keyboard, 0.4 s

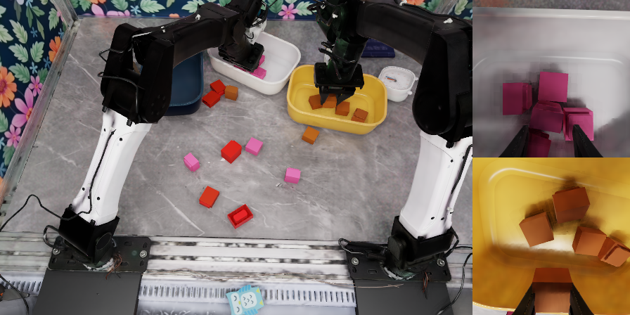R 227 614 494, 3 100 -2, 100 -3 -7, 31. L 33 646 652, 26 87 42, 85 -1 -52, 46. Camera 693, 0 88 48, 100 0 0

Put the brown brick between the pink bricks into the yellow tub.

R> f16 e1 x12 L> d2 s2
